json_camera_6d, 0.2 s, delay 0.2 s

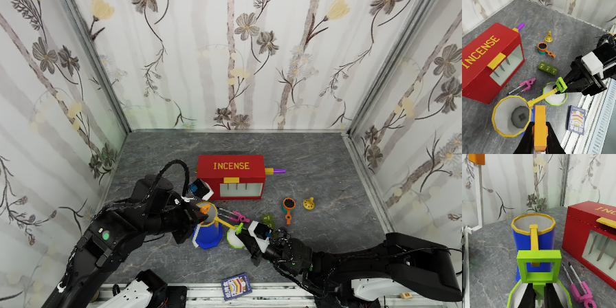R 29 248 735, -84 -35 42, 54 -64 55, 10. L -77 163 629, 63 12 76, 55 63 -55, 13. Camera 891, 1 -63 -77
{"right": {"position": [0.029, 0.248, 0.735], "rotation": [-0.082, -0.685, -0.724, 0.539, -0.641, 0.546], "gripper": 0.010}, "left": {"position": [-0.077, 0.163, 0.629], "rotation": [0.548, -0.766, -0.337, 0.545, 0.632, -0.551], "gripper": 0.013}}

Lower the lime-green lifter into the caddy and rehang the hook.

{"right": {"position": [0.060, 0.263, 0.745], "rotation": [-0.178, -0.704, -0.688, 0.610, -0.627, 0.484], "gripper": 0.005}, "left": {"position": [-0.040, 0.106, 0.594], "rotation": [0.443, -0.777, -0.447, 0.594, 0.628, -0.503], "gripper": 0.000}}
